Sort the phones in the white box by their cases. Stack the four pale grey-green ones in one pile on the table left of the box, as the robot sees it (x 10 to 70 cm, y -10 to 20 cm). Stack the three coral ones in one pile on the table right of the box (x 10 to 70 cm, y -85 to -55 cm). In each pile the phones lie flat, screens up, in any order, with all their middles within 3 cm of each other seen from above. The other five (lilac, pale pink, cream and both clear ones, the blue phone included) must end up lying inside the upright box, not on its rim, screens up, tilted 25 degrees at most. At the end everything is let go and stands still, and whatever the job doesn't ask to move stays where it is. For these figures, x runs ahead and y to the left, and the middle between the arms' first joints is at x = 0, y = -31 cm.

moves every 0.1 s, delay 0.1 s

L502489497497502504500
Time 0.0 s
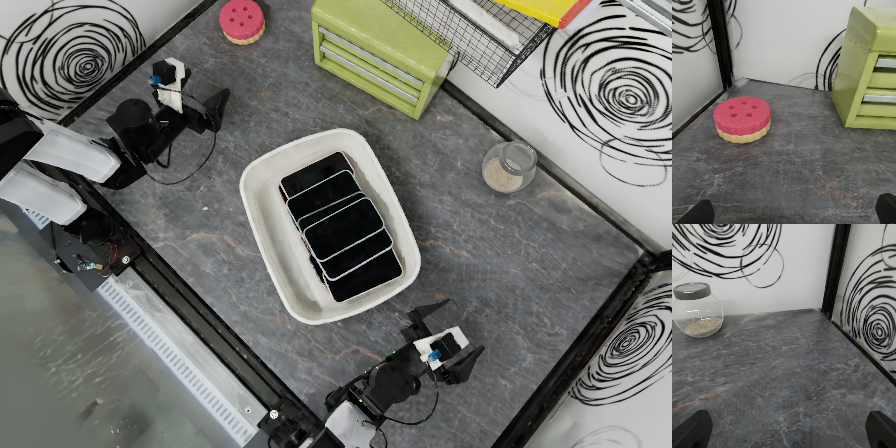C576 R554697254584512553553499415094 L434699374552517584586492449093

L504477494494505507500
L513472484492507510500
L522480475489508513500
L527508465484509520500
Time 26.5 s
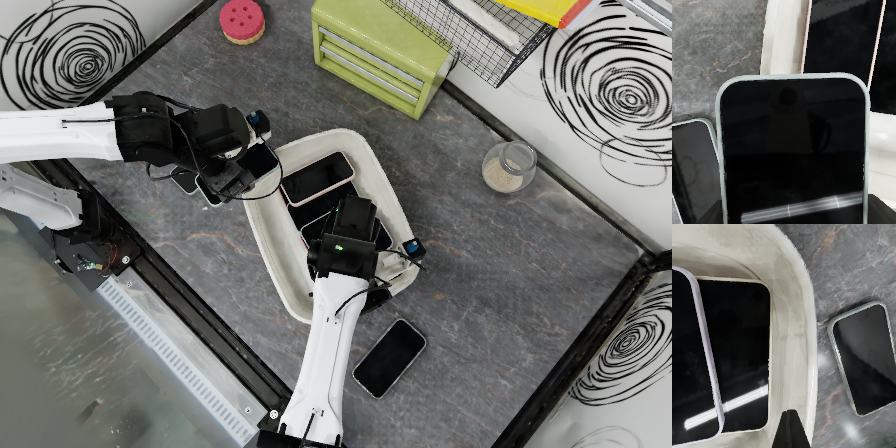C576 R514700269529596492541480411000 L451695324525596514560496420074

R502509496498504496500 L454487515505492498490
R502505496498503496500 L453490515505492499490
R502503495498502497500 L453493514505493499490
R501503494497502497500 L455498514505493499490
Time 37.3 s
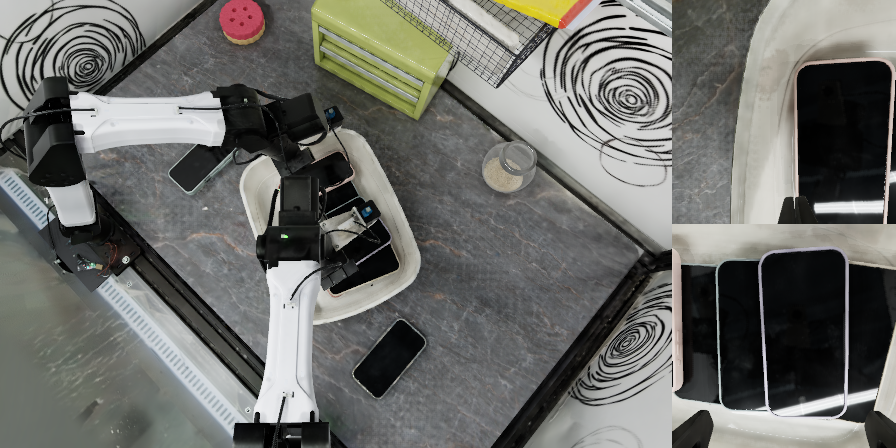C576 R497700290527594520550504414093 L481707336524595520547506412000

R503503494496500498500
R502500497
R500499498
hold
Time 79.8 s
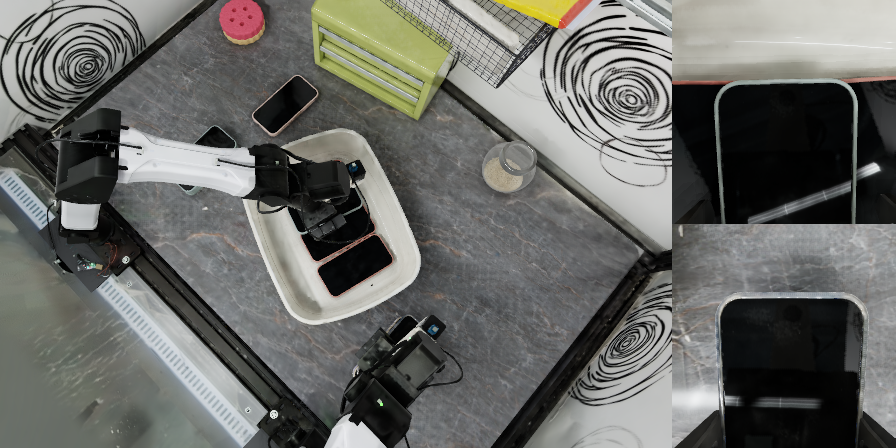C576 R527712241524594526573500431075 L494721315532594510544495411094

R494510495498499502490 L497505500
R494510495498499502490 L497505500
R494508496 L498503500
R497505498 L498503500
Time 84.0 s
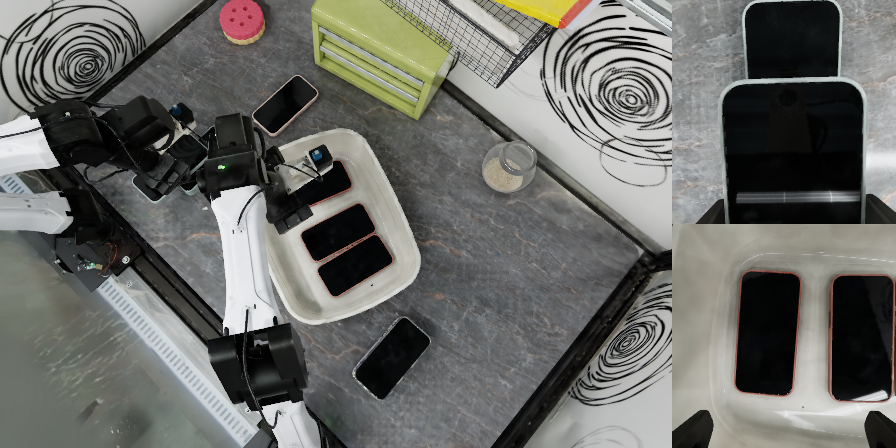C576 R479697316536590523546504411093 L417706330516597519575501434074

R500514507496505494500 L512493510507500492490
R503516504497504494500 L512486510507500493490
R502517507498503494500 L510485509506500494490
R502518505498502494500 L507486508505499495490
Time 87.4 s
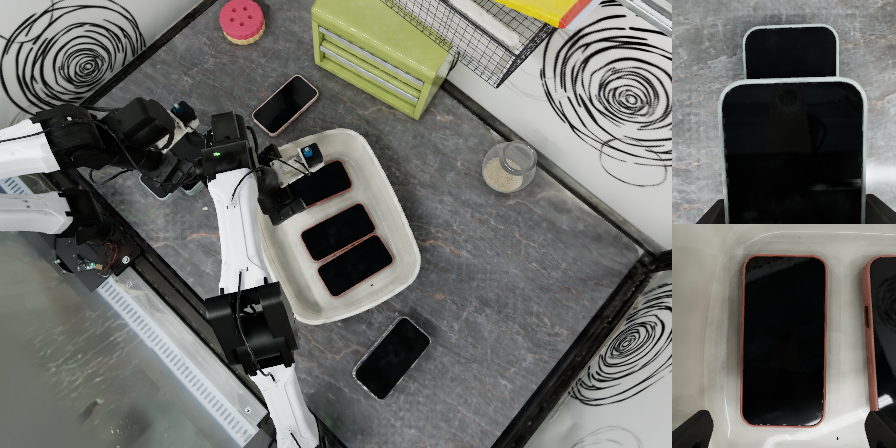C576 R477711321543588518541499409093 L420707333521595524575500434074

R537516519502501494500 L524503524
R536523518501501494500 L522507519
R529527514501500495500 L517511514501502497490
R516525510501499497500 L510514506501502497490
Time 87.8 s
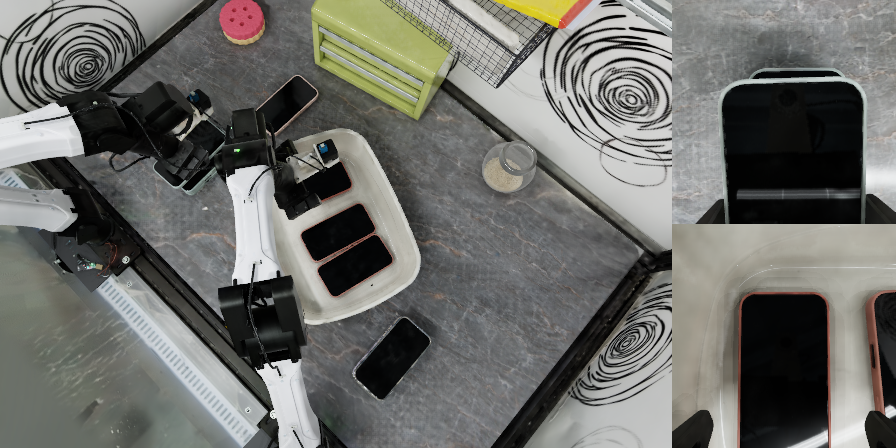C576 R486714325546587519539499408093 L426708340519595524576501435074

R510524506 L505516503
R505522504 L501519499
R505522502 L497521497
R506519501 L496518496
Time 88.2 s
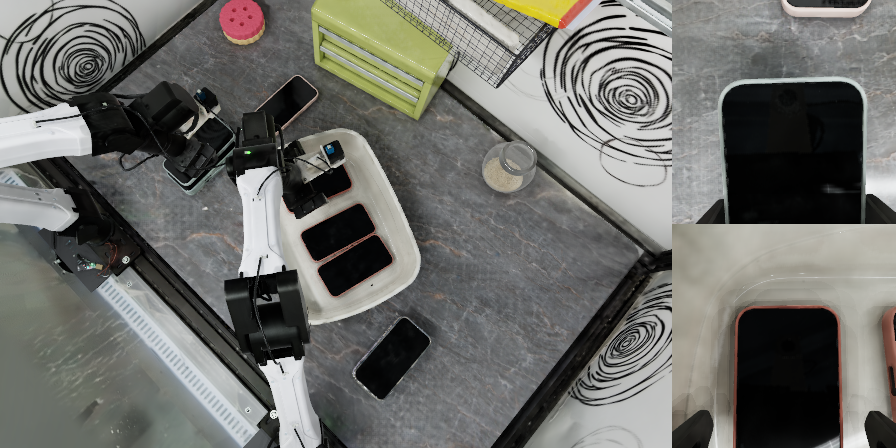C576 R488718326547586521539501408093 L429711342523594526576500435074

R506517501 L496514496
R505514500 L496512497
R505513500 L496511496
R505513500 L495511496498501502490
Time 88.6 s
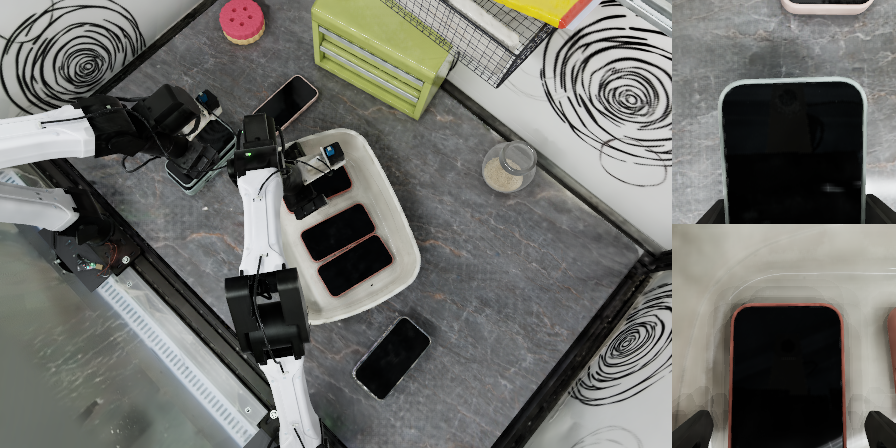C576 R488720326547586520539500408093 L429712342523594526576500435074

R505512500 L494511495498501502490
R505512500 L494511495498501502490
R504511500 L495509496498501502490
R502508500 L497505497
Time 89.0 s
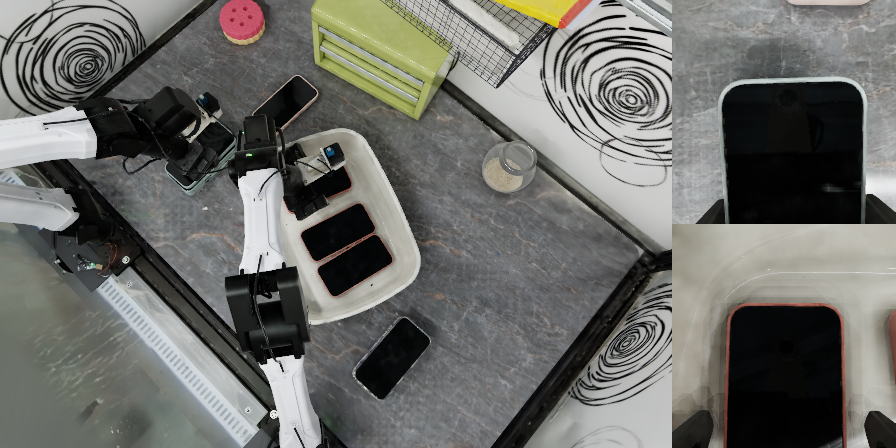C576 R489722326548585520540499408093 L428714341522594525575500434074

R501504501
R500500502500500500469 L500500499500500500522
R500499502501500501469 L500500500500500500522
R500498500500500501483 L499500500500500500515
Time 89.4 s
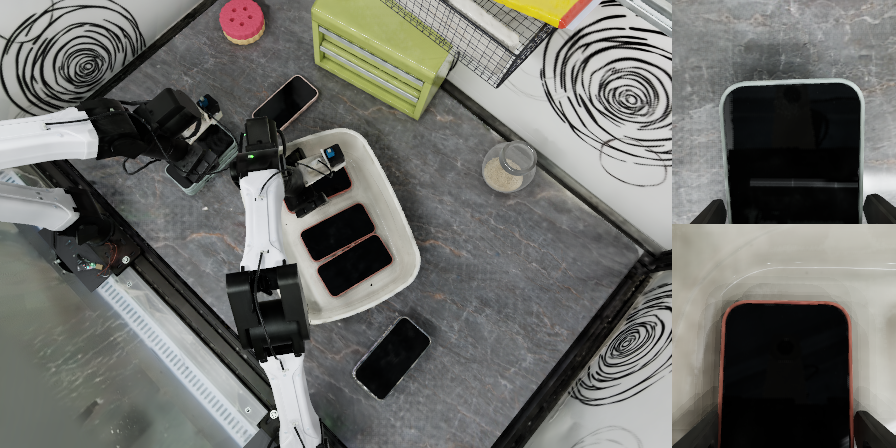C576 R489724327548585520540499409079 L428715341522594525575500434079

R500498499500500501488 L498500499
R500498499499500501488 L497501498
R500498499500500500488 L497501498
R500485499 L497489498
R500473499 L498478498
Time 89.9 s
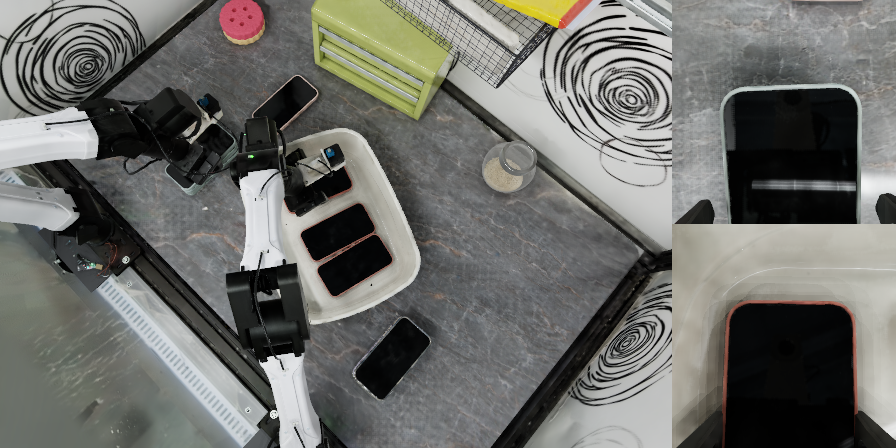C576 R489724327548585520540499409074 L429715342523594525575499434093

R500458499 L504468504
R501446501 L513461510
R505441499 L520469516
R509441493 L523481518498501503500
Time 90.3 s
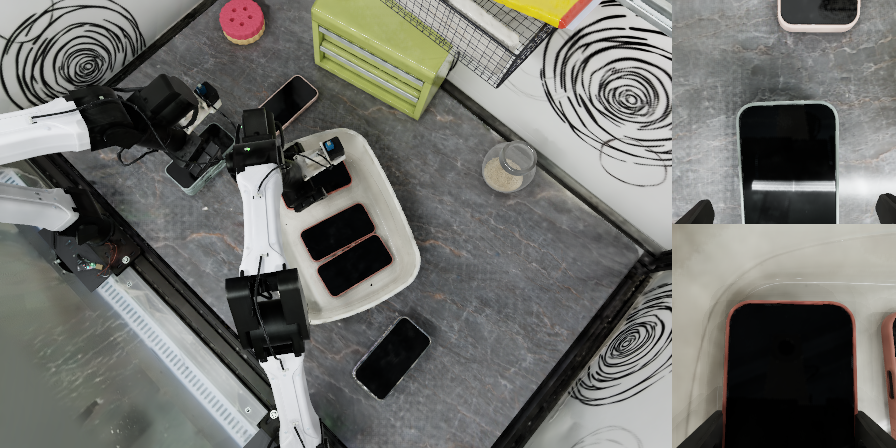C576 R488717327548586520541498409074 L430707343524594526575499434093

R517443485 L525492519497502504500
R522442481 L527495521498502503500
R528441478 L529495522
R531442476504499500490 L531495523
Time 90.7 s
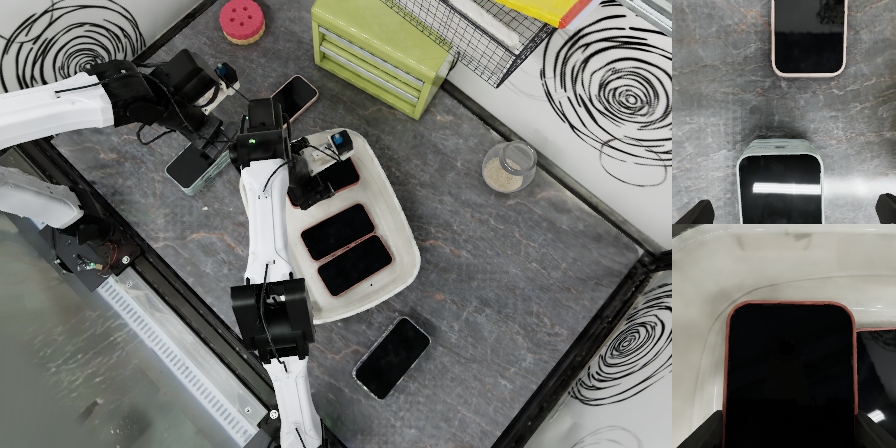C576 R493707324548586516540495409074 L440702351522594525574500433093

R534452474504497500490 L532497524
R534461475504494500490 L532499524
R534469477505492500490 L531501525499502501500
R533472481507491500490 L531503524
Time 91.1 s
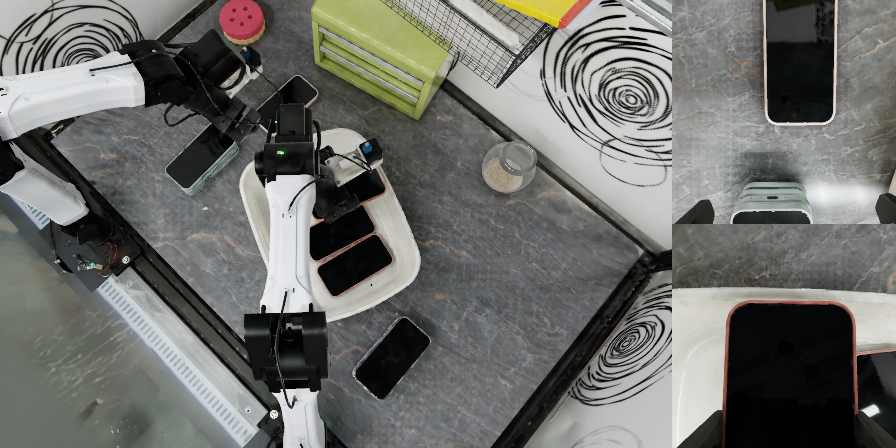C576 R505698314547587514541493409074 L450702358523594525574500433093

R533473485509491499490 L530508523
R533473487510490499490 L529512522
R533474488510490499490 L520520515
R534474488510490499490 L513524510
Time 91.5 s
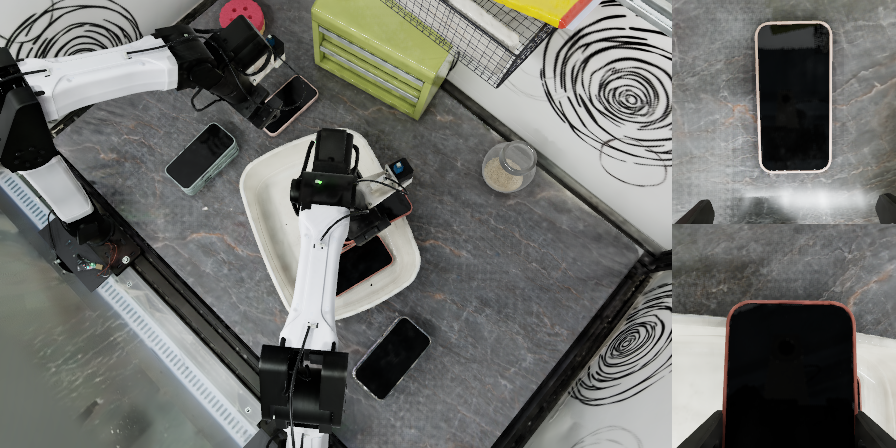C576 R517698305545588516547492412074 L460705366522595524573500432093

R534475488510489499490 L507518504
R533475488510489498490 L505511503
R533475488510489498490 L503508501
R533475489510489498490 L502507501
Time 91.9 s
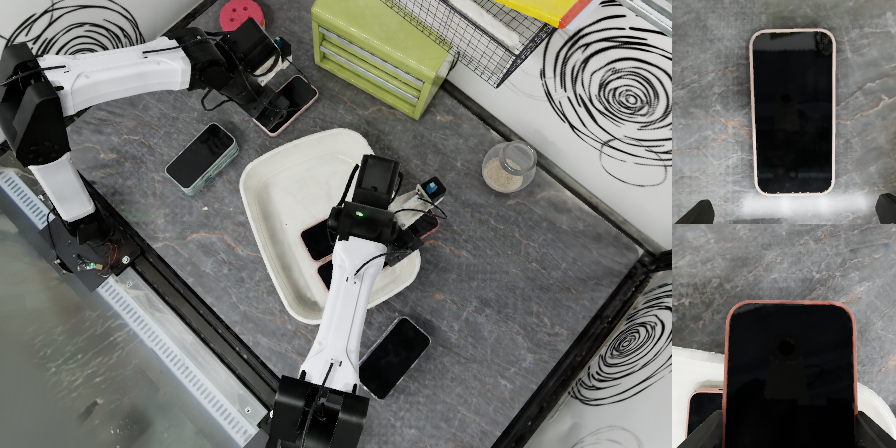C576 R529697296542589519552493415074 L462709367522594524573500432094

R533475490510488497490 L501508500
R534476489510488497490 L500508500
R534476489509488497490 L500507500
R534476489510488497490 L499506499
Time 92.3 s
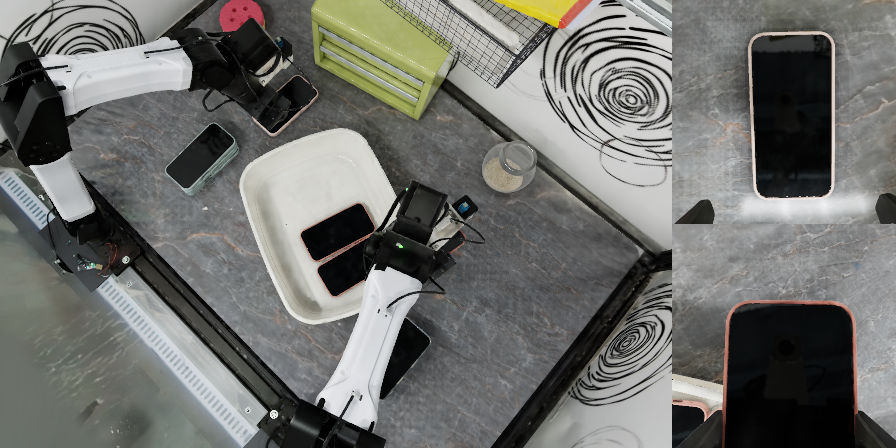C576 R541697288539589522558495418074 L462709368522594524573500432094

R534475490510488496490 L499503500
R533476489510488496490
R533476490510487495490
R533477491510487495490
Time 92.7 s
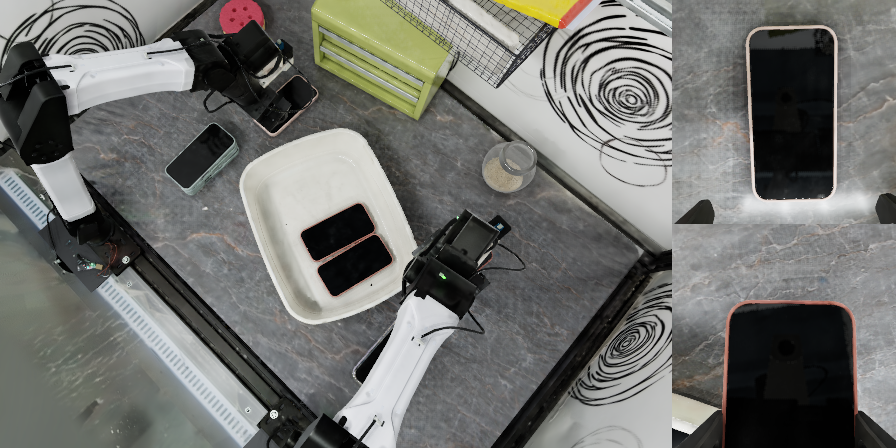C576 R553697279536590525563497422074 L462711368522595524573500432094

R531486492509487495490
R529493494509487495490
R520507500509489495490
R514517506508491495490
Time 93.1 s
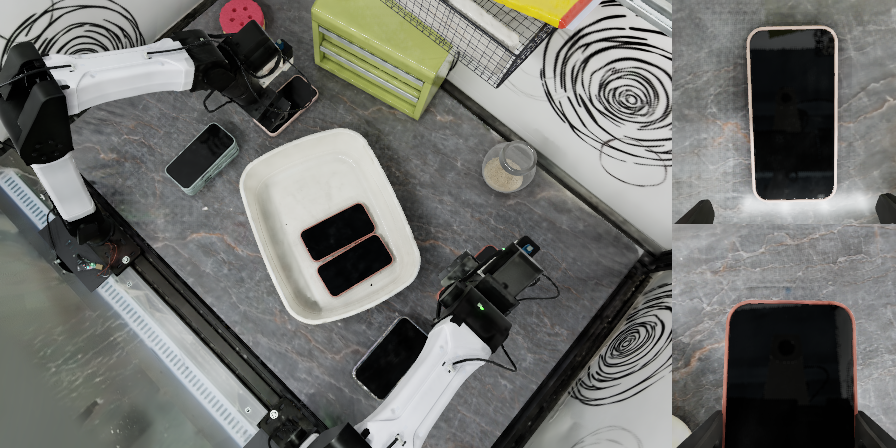C576 R563699271534590529568498427074 L462711368522595524573500432094

R508512512508493495490
R506510516508495495490
R508505517509496494490
R508505517509497494490
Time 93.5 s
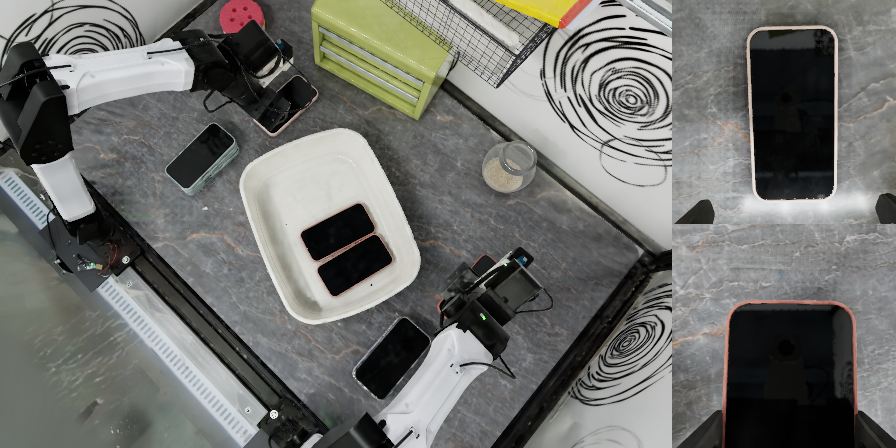C576 R564708269531590530571499429074 L462711368522595524573500432094

R507505515508498494490
R506502515508498495490
R507499514508498495490
R508496515508498495490
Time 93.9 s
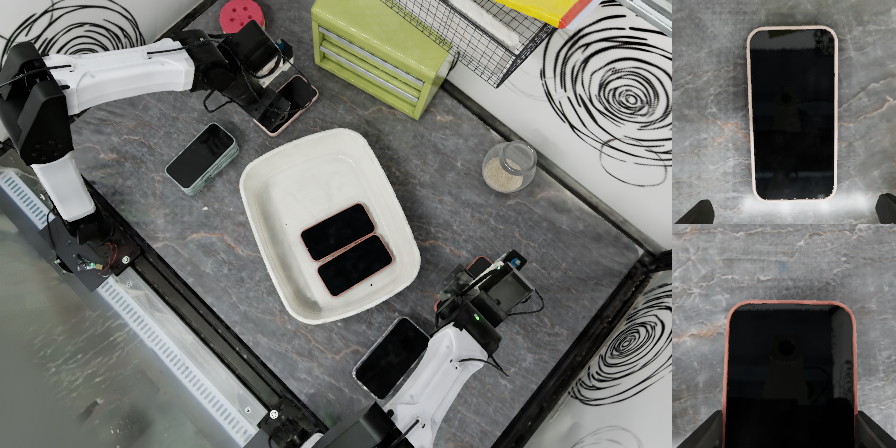C576 R564714269532590531571499430074 L462711368522595524573500432094

R507496515508498495490
R505496514507498495490
R505497513507498496490
R505496513507499496490
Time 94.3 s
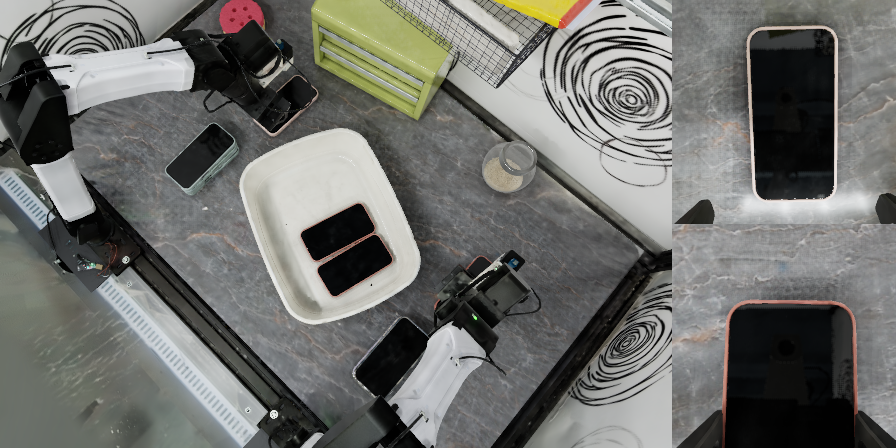C576 R565717270533589532571499430074 L462711368522595524573500432094

R505493512507499496490
R505490512507498496490
R505488512507499496490
R505488513507498496490
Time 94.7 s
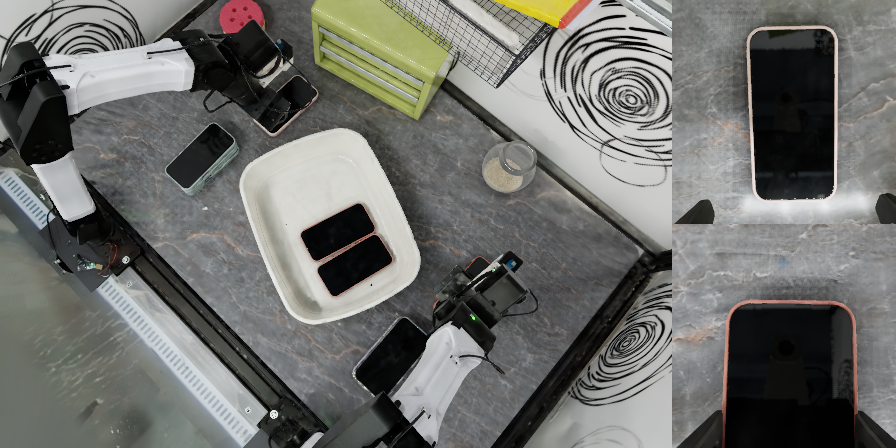C576 R565719270533589532571499430074 L462711368522595524573500432094

R504488513507498496490
R504489510506499497490
R502491508504499498490
R501493505503500498490
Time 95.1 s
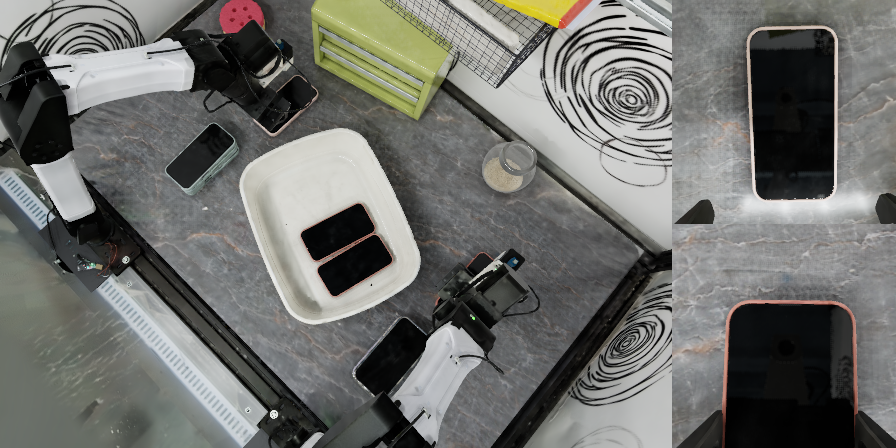C576 R566718272534587536572500431074 L462711368522595524573500432094

R500494503
R500494502
R499495501
R499495501
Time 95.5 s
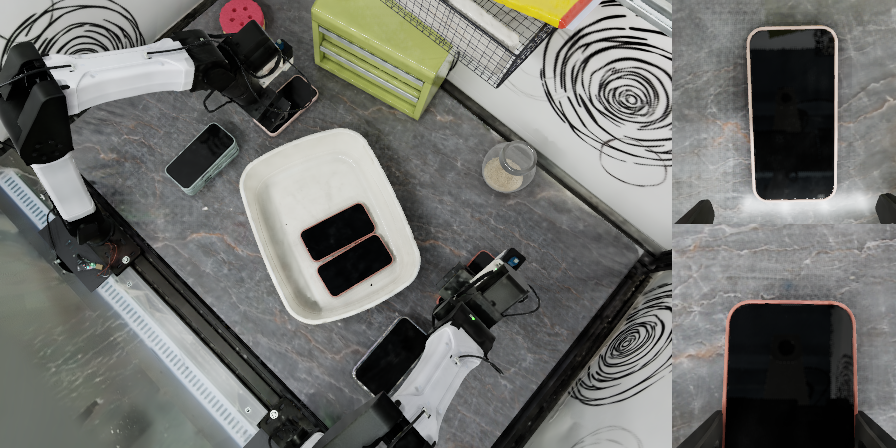C576 R566717273535586537572500431074 L462711368522595524573500432094

R499495501
R500497501
hold
hold
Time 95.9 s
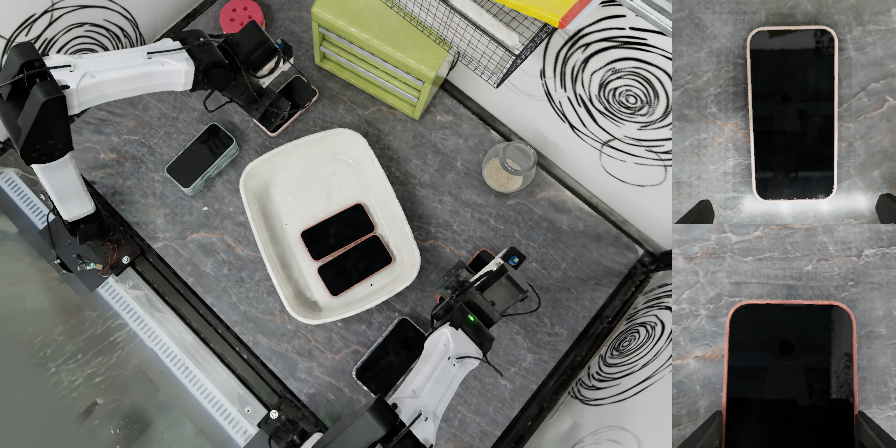C576 R566716273536585538572500431074 L462711368522595524573500432094

hold
R503503502499499501490
R506505505
R506509505
R506514505499498500490
R504520504
R504523503
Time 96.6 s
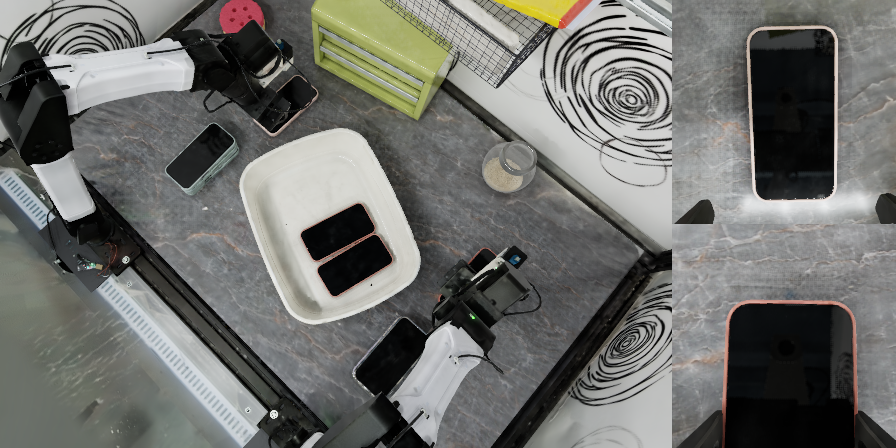C576 R567716274536585538572500431074 L462711368522595524573500432094

R502524502
R500525500
R499522499
R500519500
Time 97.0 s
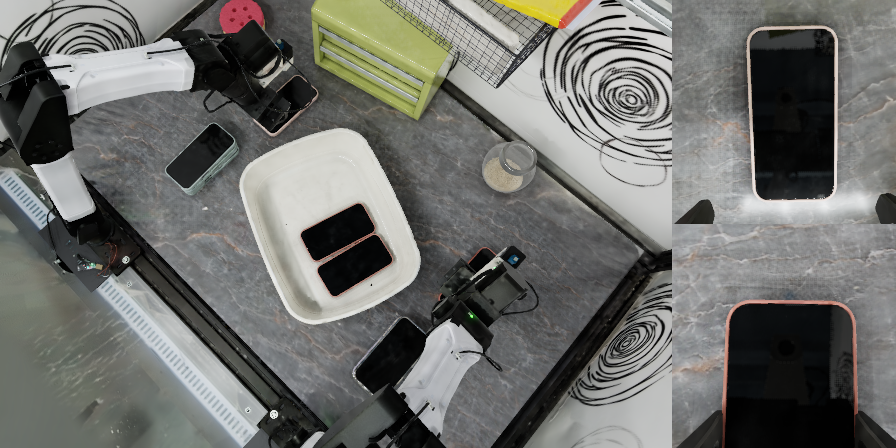C576 R568720275537585538572500431074 L462711368522595524573500432094

R500516500
R500514500
R499514499498498502490
R499515499498498502490
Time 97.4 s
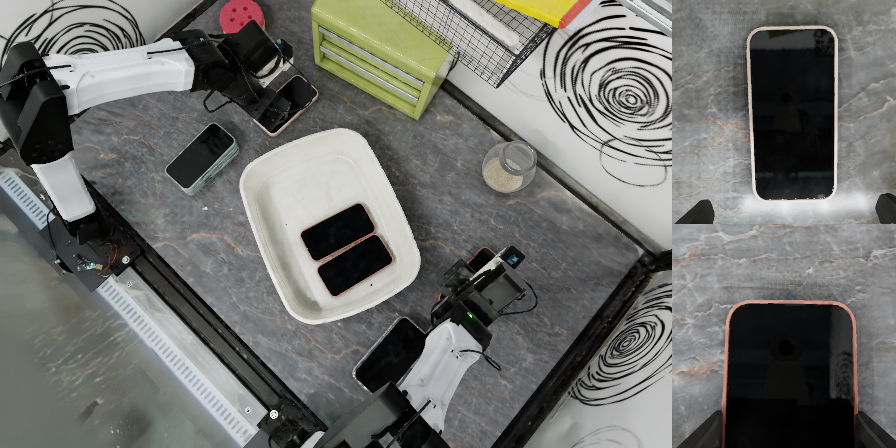C576 R568720275537584539572500431074 L462711368522595524573500432094

R498515499498498502490
R499513498498499502490
R499507498
R500502499
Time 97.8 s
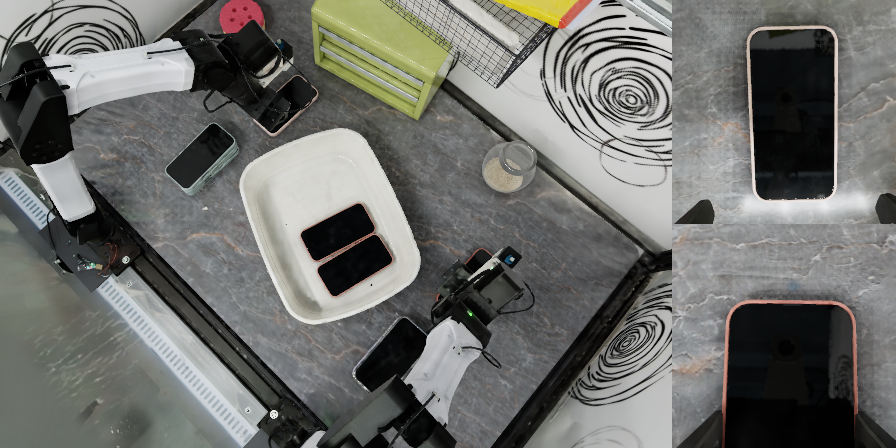C576 R568724275535586538573500432074 L462711368522595524573500432094

R501500499500500500520
R501500499500500500520
R500500499500500500515
R498502497
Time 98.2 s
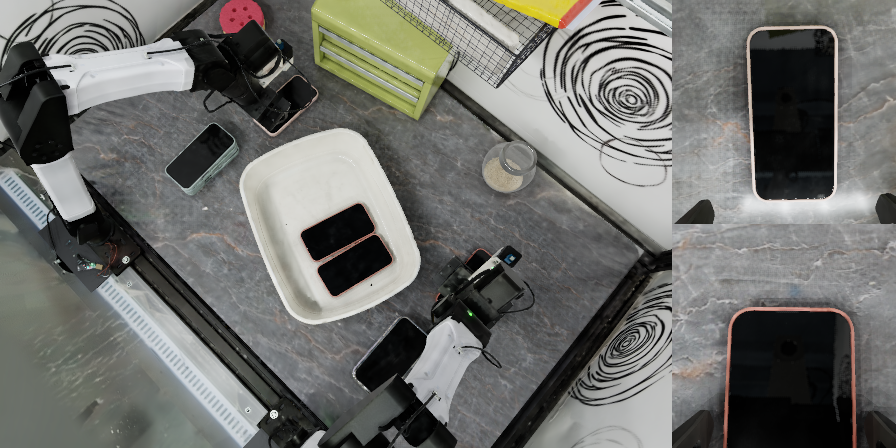C576 R568723275536585539574500432093 L462711368522595524573500432094

R497503497
R498503497
R497486497
R497469497
R498448498
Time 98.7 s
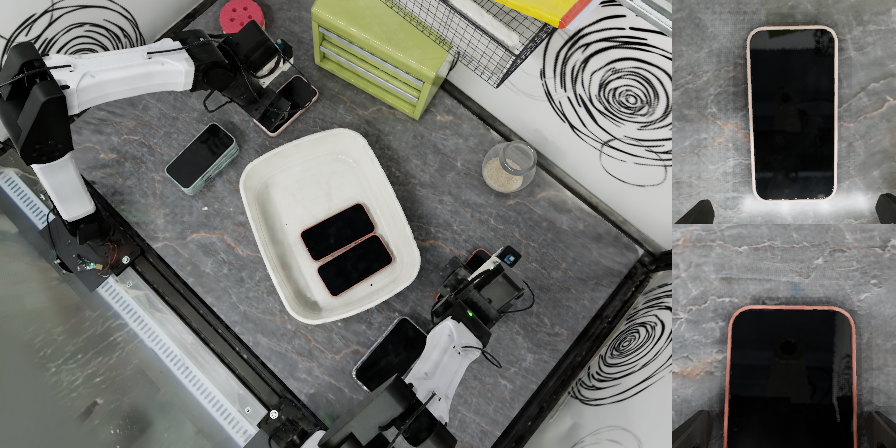C576 R567723275534586538574501432093 L462711368522595524573500432094

R501428502
R489425504500502500500
R474434503497505504500
R458461500494507507500
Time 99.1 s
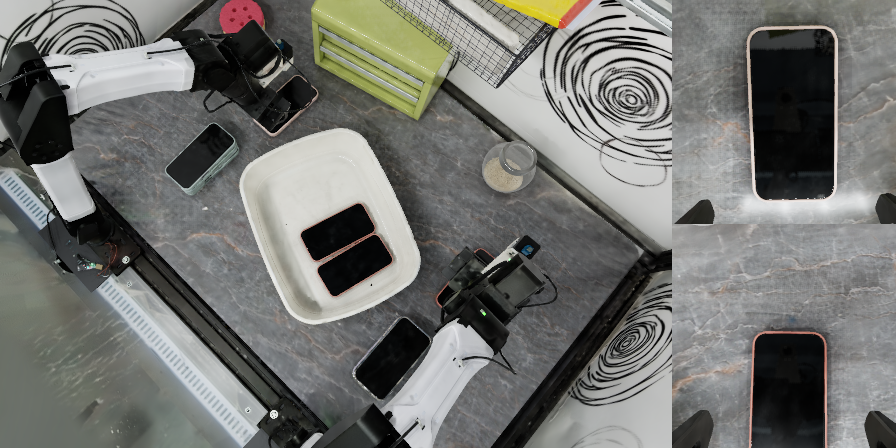C576 R568704277536584540574501432093 L462711368522595524573500432094

R449480500493508508500
R452492496493509508500
R456495496493510506500
R458495496494511505500
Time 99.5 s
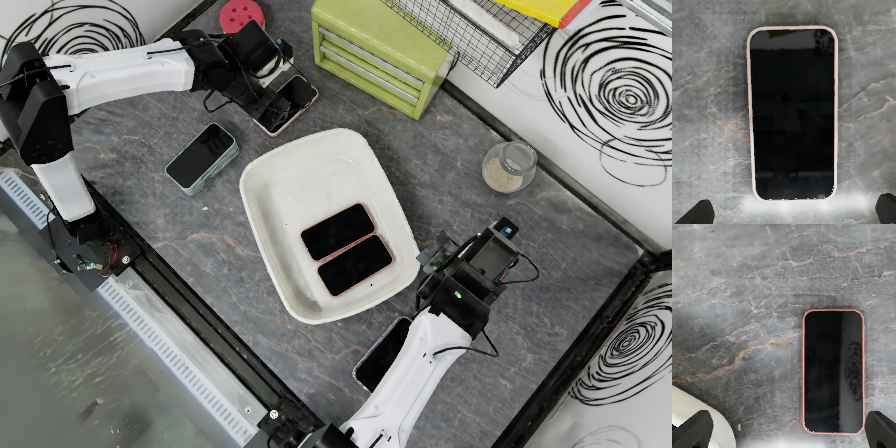C576 R553697281531588536572503431093 L462711368522595524573500432094

R459495497495511504500
R458494498496512503500
R459495497495512503500
R460496497495512503500
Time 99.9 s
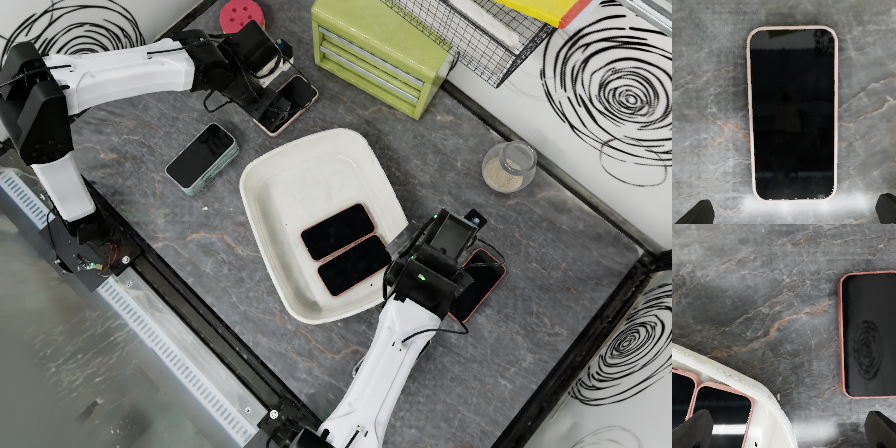C576 R539696283528591530569503427093 L462711368522595524573500432094

R460496497495512503500
R461494498496512502500
R464492499497512501500
R464490501497512501500
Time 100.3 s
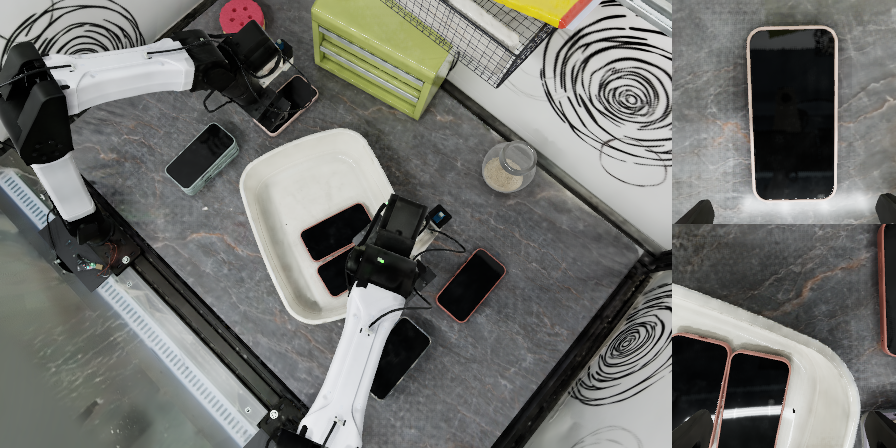C576 R524698285524594524565503424093 L462711368522595524573500432094

R464490502497512501500
R465492502496512501500
R464497502495512502500
R463500501493512502500
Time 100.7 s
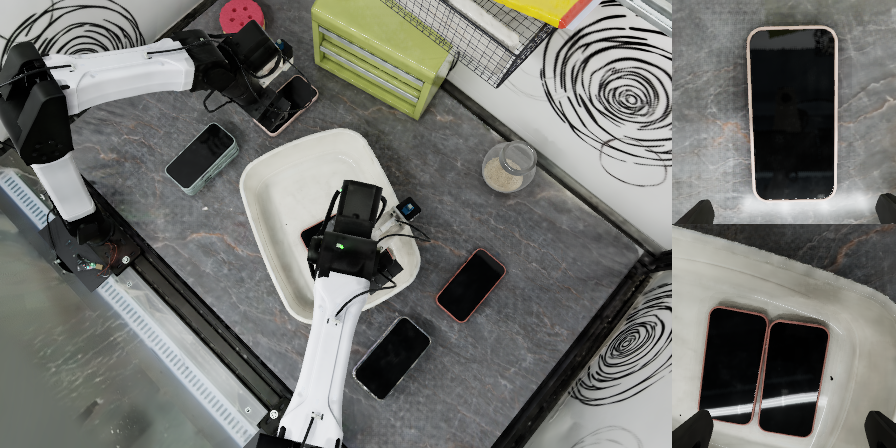C576 R511695288522595522560505420093 L462711368522595524573500432094

R465500500493512501500
R464499500494512501500
R464498499494512501500
R466498498494511501500
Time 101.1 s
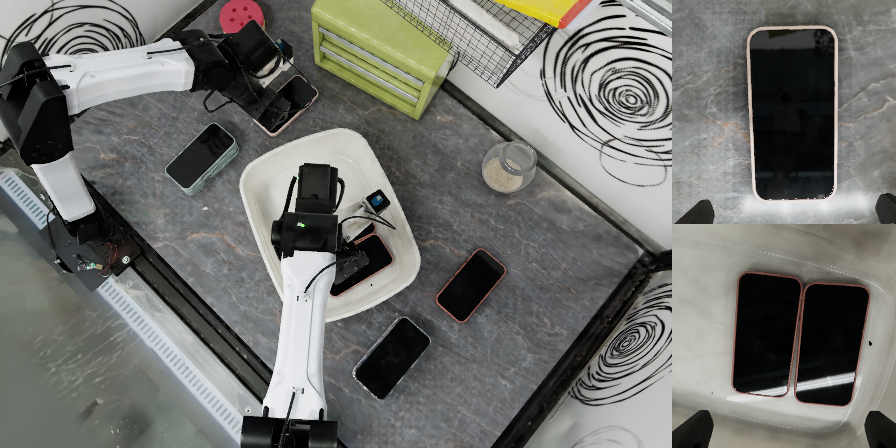C576 R497696291519597518555504417093 L462711368522595524573500432094

R466506499494511501500
R466514499494510501500
R470517498494510500500
R479527497495508500500
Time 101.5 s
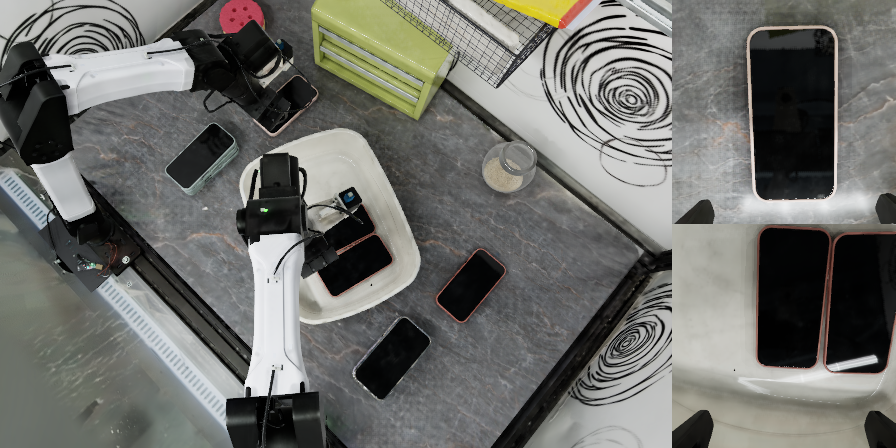C576 R485698293517598513550503413093 L462711368522595524573500432094

R489533497497506499500
R496537497498505499500
R498543497498504498500
R498545500499503498500
